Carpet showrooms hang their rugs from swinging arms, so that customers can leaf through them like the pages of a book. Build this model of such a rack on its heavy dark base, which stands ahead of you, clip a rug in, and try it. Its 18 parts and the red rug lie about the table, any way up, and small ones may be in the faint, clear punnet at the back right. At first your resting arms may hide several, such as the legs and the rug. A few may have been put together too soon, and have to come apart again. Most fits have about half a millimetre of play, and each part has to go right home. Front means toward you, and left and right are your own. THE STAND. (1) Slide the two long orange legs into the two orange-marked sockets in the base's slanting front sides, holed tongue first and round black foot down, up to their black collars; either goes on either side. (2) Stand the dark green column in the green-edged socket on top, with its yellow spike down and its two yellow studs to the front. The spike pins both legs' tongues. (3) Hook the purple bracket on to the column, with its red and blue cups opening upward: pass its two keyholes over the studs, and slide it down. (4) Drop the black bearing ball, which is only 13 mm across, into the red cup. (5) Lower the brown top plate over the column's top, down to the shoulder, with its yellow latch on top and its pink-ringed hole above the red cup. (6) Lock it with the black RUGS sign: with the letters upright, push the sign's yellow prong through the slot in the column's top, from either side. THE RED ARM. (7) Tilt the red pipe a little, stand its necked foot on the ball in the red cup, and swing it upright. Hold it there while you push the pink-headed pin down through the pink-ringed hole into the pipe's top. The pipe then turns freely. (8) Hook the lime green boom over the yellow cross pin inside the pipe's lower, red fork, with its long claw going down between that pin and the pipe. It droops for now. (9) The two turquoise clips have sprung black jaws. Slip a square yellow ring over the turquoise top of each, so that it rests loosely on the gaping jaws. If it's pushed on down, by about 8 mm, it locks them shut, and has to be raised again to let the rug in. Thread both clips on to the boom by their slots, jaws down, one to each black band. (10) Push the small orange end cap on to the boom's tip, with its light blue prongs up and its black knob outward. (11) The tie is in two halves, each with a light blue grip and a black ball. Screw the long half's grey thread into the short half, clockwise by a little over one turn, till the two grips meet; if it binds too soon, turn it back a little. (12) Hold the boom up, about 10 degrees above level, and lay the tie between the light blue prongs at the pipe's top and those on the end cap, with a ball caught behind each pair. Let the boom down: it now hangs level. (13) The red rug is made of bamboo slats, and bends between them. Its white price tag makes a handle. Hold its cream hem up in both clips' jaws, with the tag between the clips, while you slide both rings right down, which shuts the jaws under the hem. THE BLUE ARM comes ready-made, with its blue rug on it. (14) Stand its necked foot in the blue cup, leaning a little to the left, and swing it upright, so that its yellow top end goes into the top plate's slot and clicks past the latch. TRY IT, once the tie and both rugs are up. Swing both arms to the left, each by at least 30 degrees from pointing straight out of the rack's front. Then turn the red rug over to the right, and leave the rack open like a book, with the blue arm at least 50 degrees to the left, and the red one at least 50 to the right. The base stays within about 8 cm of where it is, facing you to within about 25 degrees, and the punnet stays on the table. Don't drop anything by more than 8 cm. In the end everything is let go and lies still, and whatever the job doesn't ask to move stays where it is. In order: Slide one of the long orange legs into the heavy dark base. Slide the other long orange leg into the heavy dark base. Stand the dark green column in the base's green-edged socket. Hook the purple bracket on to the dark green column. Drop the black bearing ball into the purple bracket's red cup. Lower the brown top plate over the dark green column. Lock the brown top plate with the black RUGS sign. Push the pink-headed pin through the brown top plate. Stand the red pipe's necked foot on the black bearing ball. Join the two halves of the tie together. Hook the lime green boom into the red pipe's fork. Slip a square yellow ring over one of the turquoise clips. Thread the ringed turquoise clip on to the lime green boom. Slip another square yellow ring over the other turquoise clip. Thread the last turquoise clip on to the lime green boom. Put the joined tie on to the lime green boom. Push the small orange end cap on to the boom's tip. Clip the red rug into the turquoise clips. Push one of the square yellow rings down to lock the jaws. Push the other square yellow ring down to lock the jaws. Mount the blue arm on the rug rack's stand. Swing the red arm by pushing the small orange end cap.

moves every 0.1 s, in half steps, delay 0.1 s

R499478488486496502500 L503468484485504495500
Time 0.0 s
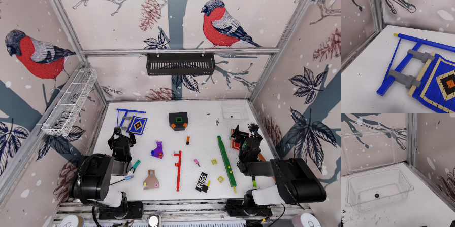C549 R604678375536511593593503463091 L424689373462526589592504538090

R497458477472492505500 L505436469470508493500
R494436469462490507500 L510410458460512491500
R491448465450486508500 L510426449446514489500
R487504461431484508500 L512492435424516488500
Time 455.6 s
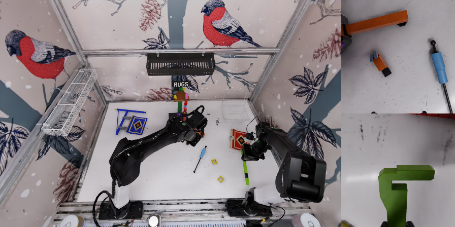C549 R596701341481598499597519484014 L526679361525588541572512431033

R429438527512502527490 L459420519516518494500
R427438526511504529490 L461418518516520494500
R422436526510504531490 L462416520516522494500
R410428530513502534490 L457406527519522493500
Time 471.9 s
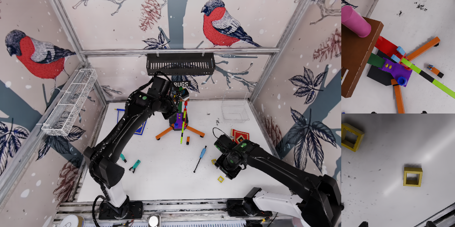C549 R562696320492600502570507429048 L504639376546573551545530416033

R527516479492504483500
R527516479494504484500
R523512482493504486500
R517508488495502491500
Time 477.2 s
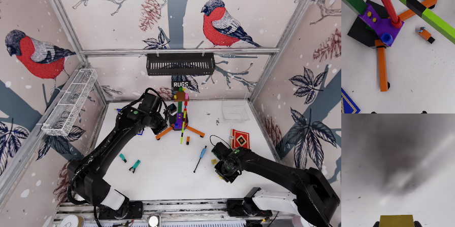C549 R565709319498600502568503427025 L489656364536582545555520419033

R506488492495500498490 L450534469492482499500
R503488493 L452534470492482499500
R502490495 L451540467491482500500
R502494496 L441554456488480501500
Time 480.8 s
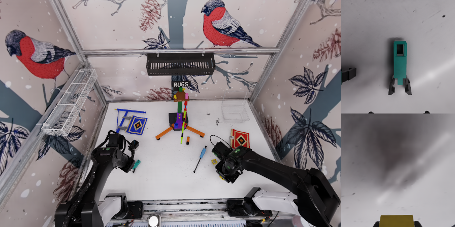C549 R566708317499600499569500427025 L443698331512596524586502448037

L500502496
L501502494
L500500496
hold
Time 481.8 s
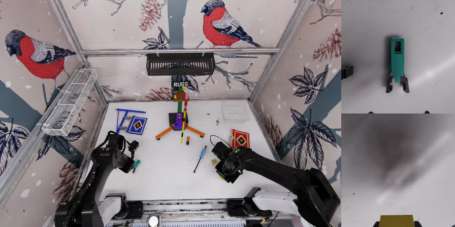C549 R566708317499600499569500427025 L443699330513597523586501448037

L511570520
L509566528
L509546535508498501500
L507534538510496502500
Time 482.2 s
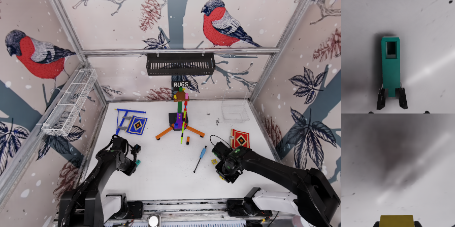C549 R566708317499600499569500427025 L444709330513597518585498448037

L505528533510496502500
L503528528507496503500
L502526521505496502500
L501516518505498502500
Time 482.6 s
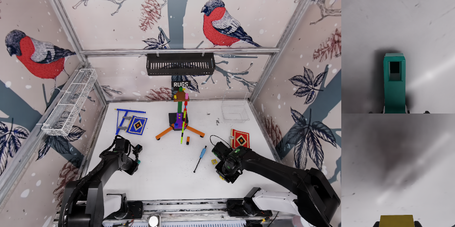C549 R566708317499600499569500427025 L445714333513597521585499448037

L502514516505498502500
L502516514
L501520512
L500518509
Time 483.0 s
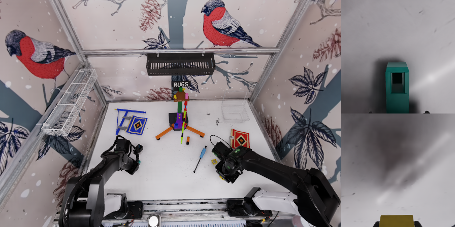C549 R566708317499600499569500427025 L446716334513597522585500448037

L500512511
L500508509
L499506506
L500504504
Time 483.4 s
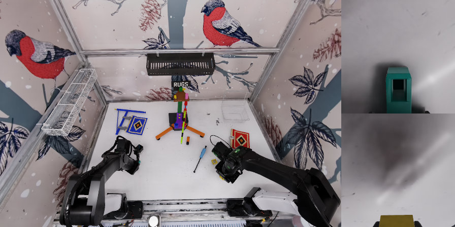C549 R566708317499600499569500427025 L446717335513596523585500448037

L498504504
L498502504499496502462
L497500501499496502462
L497500501499498502481
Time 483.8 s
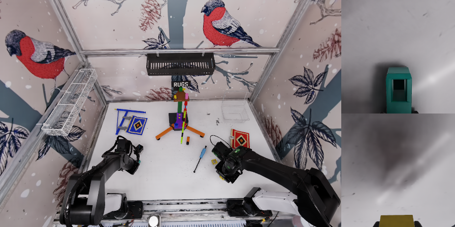C549 R566708317499600499569500427025 L446717335513596523586501448019

L497500501499498502481
L497500501499498502481
hold
R480456511507490510490 L500470500
R460414521516482518490 L503442499500502500490
R444376532522474525490 L525416503505512494490
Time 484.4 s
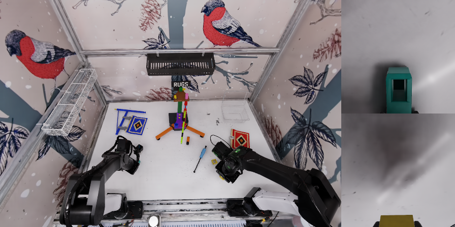C549 R565706318498600501570502428025 L446716334512597522586501449020

R435362532523470528490 L547402508511524485490
R449384521517472521490 L561418501508530482490
R458404512512474517490 L562436495505532480490
R464416508511476514490 L560446494505532480490
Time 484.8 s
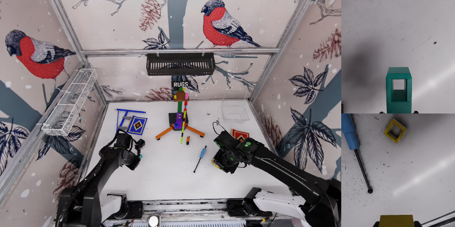C549 R555686325482597514576523439025 L451703337519595527581500442020

R472438505508480512490 L546458496506524483490
R461418513512478517490 L556442503512530479490
R450398519515474520490 L569428507516536474490
R436368530522468525490 L585408512519544471490
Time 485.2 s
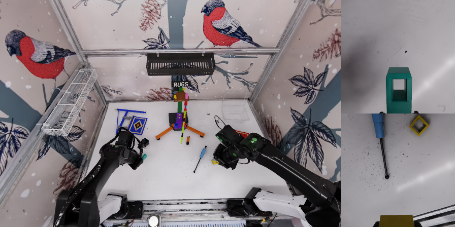C549 R551674327475595518580531448025 L458698336529593525574495432020

R431364532524466529490 L591402512521546468490
R433370527523464528490 L592400511519546467490
R434374525522464525490 L592402506517546466490
R437380524520466524490 L591404503517548468490
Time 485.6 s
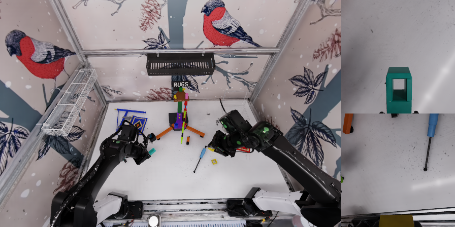C549 R541653333459587526580548465025 L470685339545585526558494419020

R441388524520468524490 L591406502517548468490
R446414517517472521490 L587410502517548468490
R449434516514476517490 L583414500517546468490
R459456512509482513490 L564432498512536473490
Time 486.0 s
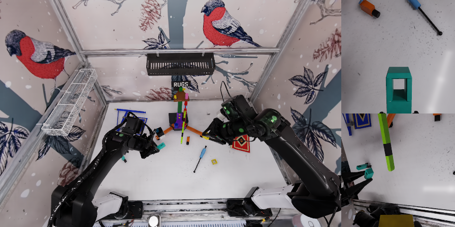C549 R533637337446579527578560482025 L483672340561577521538494408020

R463480514507488510490 L565432496512538473490
R466498513506492507490 L569428498515540472490
R468500512506494507490 L562436499513534475490
R470500513506494507490 L564434498517536472490
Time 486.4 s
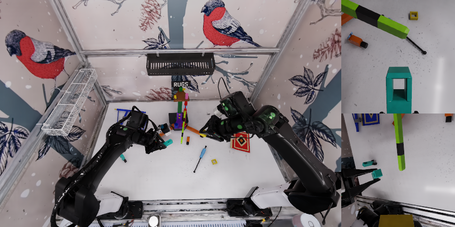C549 R530635338443578526578561486025 L492665341571569513523495403020

R475494513506496507490 L571432499518540471490
R476490513506496507490 L558440502516534474490
R479492512506496507490 L564438505518536471490
R479492512506496507490 L565438501518538469490
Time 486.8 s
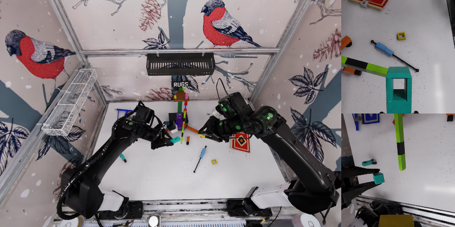C549 R530636338443578526578561487025 L500659342578562505508498400020

R479490512506496507490 L558444502517532472490
R480492511504496506490 L556446501519532473490
R486494507 L548448500519530473490
R492494503 L550448501517530472490
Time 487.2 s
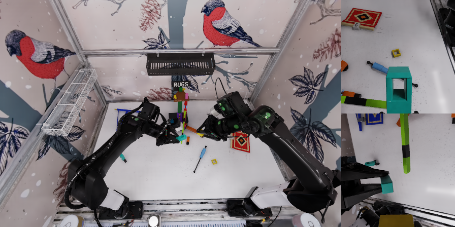C549 R528636339442577526577563488025 L508655342583555497495502400020

R498492499 L546454501515528476490
R501494498 L531460499513520480490
R501496498 L528462497513518482490
R503496499 L524464495510516483490
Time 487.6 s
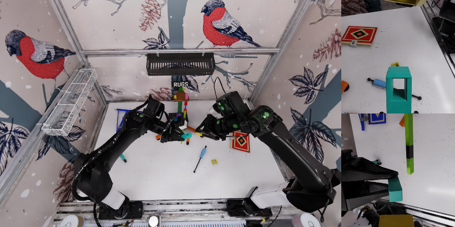C549 R527635340441576526577563489025 L513652343586550491486507401020

R503496499 L528464497510518483490
R503496499 L527466499510518483490
R503496499 L527468499510518483490
R503496499 L525468498510518483490
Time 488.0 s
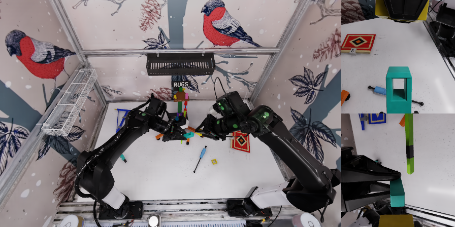C549 R527635340441576526577563489025 L516650343587548488482509402020

R503496499 L521470496509514484490
R503496499 L515472496508512486490
R503496499 L511472496508510488490
L509474495508508488490
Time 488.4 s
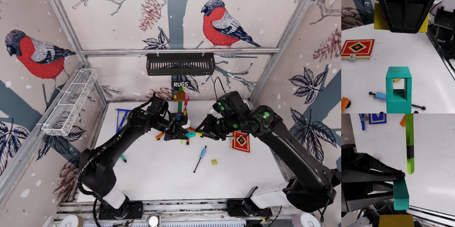C549 R527635340440576526576564490025 L518649343588546486478511403020

L508474497506508487490
L508478497505508489490
L506480496504506491490
L505486498503504493490
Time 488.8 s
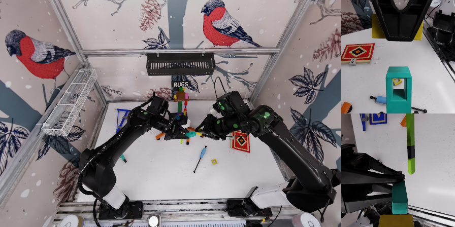C549 R527635340440576526576564490025 L518648343589543484477513404020

L503492499
hold
hold
hold
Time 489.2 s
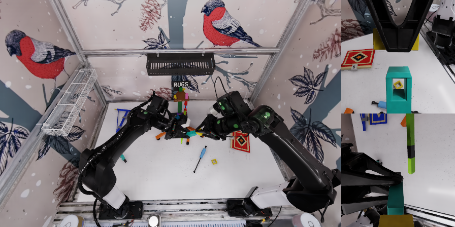C549 R527635340440576526576564490026 L519646343590541483476515404020

hold
R496504500498500499490
R493506501496500498490
R490510502494498499490
R488514503492498499490
R488518503491498496490
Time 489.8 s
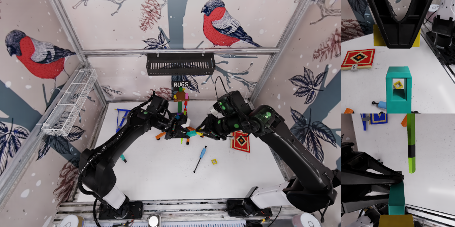C549 R527634339440575526576564490026 L519646343590541483476515404020

R489518506493500497490
R491514505495500498490
R492512503
R492512503
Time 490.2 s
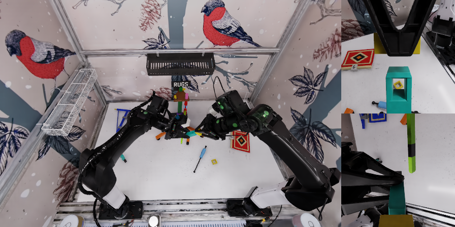C549 R526635340440576525577563489026 L519646343590541483476515404020

R492512503
R493512501
R495508502
R496506498
R498504499
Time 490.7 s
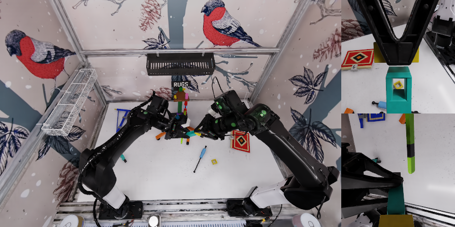C549 R526636340441577524577563488026 L519646343590541483476515404020

hold
hold
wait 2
R501502503493492501490
R505500504487486501490
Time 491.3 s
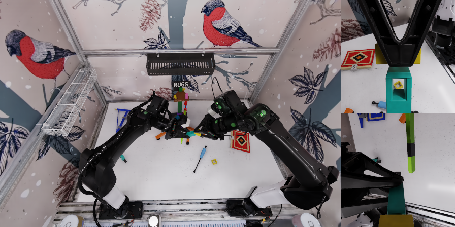C549 R525636340440577523577563488026 L519646343590541483476515404020

R503500503487486501490
R507494499494490499490
R508492488497492501490
R507488490502494501490
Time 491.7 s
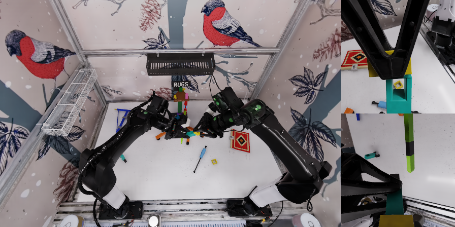C549 R525637341440578515577562487026 L519646343590541484476515404020

R507488494
R506488496
R505490498
R505492498
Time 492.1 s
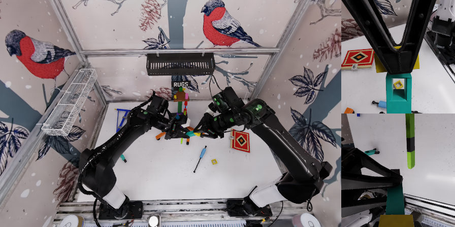C549 R525637340439578514577562489026 L519646343590541484476515404020

R504496500
R503496499
R503496499
hold
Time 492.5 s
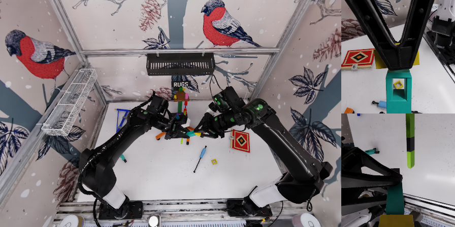C549 R525636340439578514578562489026 L519646343590541484476515404020

R500496500
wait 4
R499502502
R498504504502498501490
R496506505
R495508506
R490510507
R490514507
R489516506
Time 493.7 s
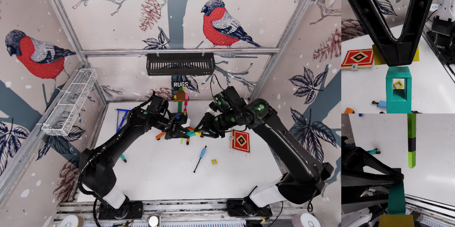C549 R525636340439578515577563490026 L519646343590541484476515404020

R489520506
R489518506
R489518506
R489518506
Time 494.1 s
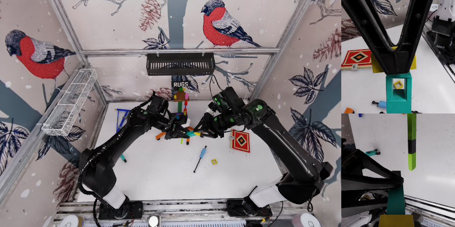C549 R525637341439578515577563490026 L519646343590541484476515404020

R489518506
R489516504
R490514502
R490514502
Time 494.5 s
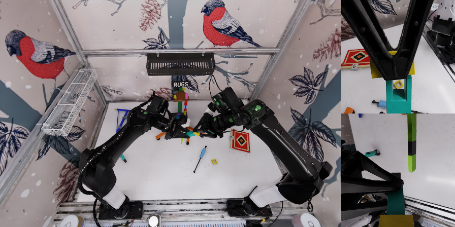C549 R524638341439577515577563490026 L519646343590542484476515404020

R490512502
R490512502
R492512503
R492510503
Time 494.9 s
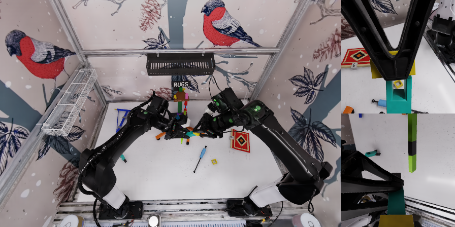C549 R524638341438577515577563490026 L519647343589542484476514404020

R492508503 L503496499
R495506502 L503494499
R495506502 L503494499
R495506502 L505494498
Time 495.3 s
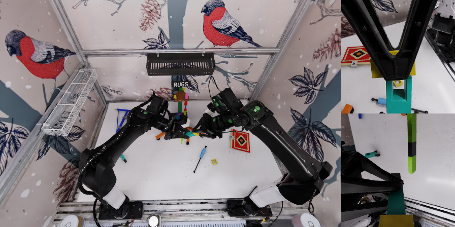C549 R524638341439577516577563490026 L518647343589543484477514404020

R496506500 L505494498
R496506500 L505494498
R498504499 L505494498
R498502499500500500490 L505494498
R501500498 L503494497
R502498496499502502490 L503494497
R502496495 L503496497
R505494494498502504490 L502496496
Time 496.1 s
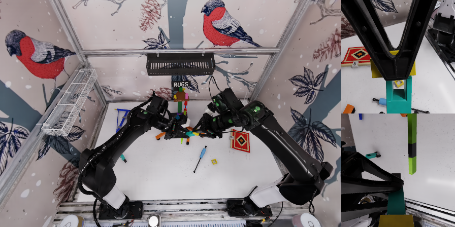C549 R524638342438577517577563490026 L518647344589542485477515404020

R505496494 L502498496
R502498495
R502500495
R502500496
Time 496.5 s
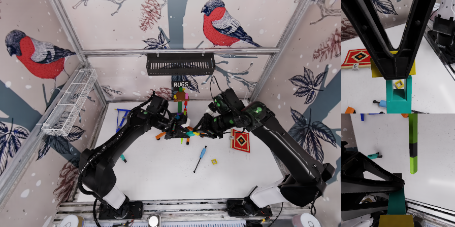C549 R524638341438576518576564490026 L519646343590542484476515404020

R502504495
R501506492
R500506496
R500504500
R496504500
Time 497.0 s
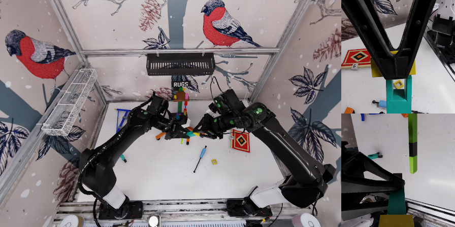C549 R524638341437576518576565490026 L519647343590542484476515404020

R492502499
R493504497
R492506494
R493508497
R500508504 L497504503
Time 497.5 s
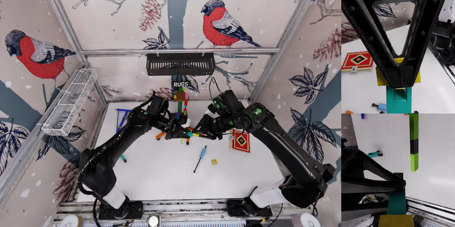C549 R523638340437576516576565490026 L519646342590540482475515404020

R503506508 L495508506501496507490
R502506510 L495506506501496507490
R500502509 L495504506
R496500509 L497504507
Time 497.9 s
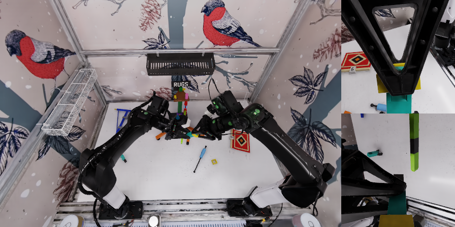C549 R523639340437576516576565489026 L519646342590540482475514404020

R496502509 L497504507
R497504507 L498504505
R495504506 L499502506
R494508508 L500502504
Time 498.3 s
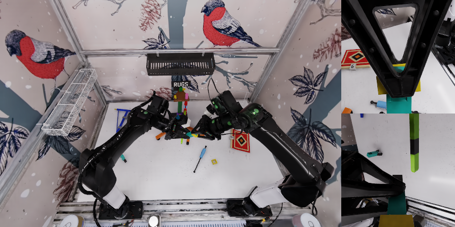C549 R523640340437576516576565489026 L519646342589542483475514404020

R494510508 L500502504
R496510509 L503500503
R497508507 L504498502
R498504505 L504496500
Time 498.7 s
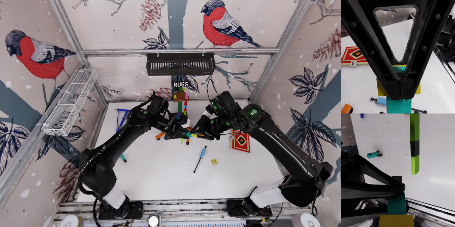C549 R522641341437576516575565489026 L518647343589543484476513404020

R498502504 L504494500
R498502504 L504494500
R498502504 L504494500
R498502504 L504494500
R498502504 L503494499
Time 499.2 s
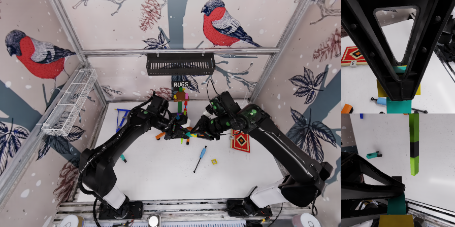C549 R522641341437576516576565490026 L518647343589543484476513404020

L503494499
L503494499
R499502502498500499514 L503494499
R497502501498500499513 L503494499
R497502501498500499512 L501494498
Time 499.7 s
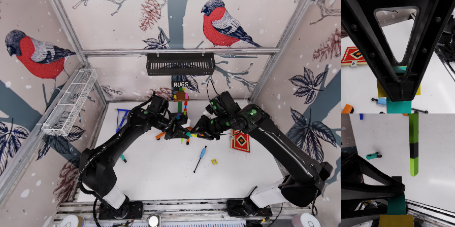C549 R522641341438576516576564489031 L519646343589542484476515404020

R504494500 L495512498494498504490
R522474495 L491522496492496507490
R535458491 L491522496490496507490
R546442486511494500500 L490522498492496507490
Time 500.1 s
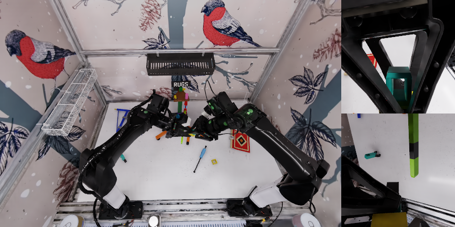C549 R521642342438577515576564488037 L520644343590540484474519405020

R553436484517486501500 L492518499492496507490
R540456483527476499500 L478510505498488495490
R525472483535468500500 L465508515506478483490
R513484486539462500500 L455498522513470471490
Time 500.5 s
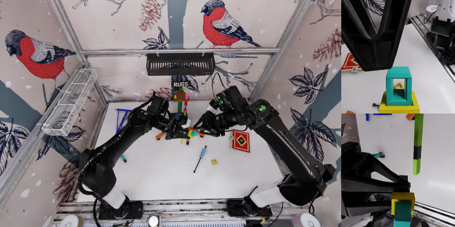C549 R526634342436574518575566498037 L518648342590540484476515404020

R504490495543460502500 L457472531522468462490
R498490504547458503500 L467454535529470456490
R496488509550458505500 L472450538529474456490
R494482508552458506505 L475450535527476460490
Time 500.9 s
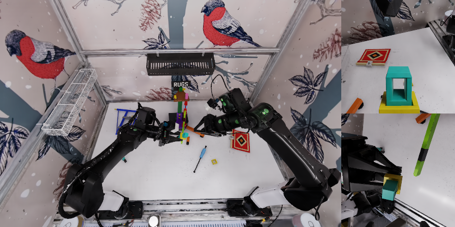C549 R526635341433572518574564522037 L510651344596528501495520402020

R495478506553458509505 L476448533528478462490
R495478506553458509500 L485448524524484471490
R495478506553458509500 L492450518520490480490
R493478506553458509500 L496454514517494488490
